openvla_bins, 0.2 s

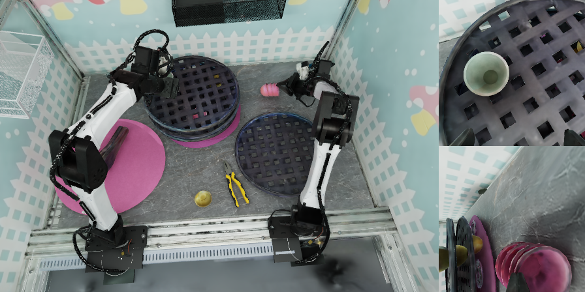R 253 -256 1068, -68 -25 69, 56 43 71, 1. L -188 -214 906, 17 -20 97, 96 25 -12, 78. Camera 899, -2 -46 -89

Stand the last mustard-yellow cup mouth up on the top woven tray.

132 130 126 126 127 127 0 141 165 111 120 134 151 218
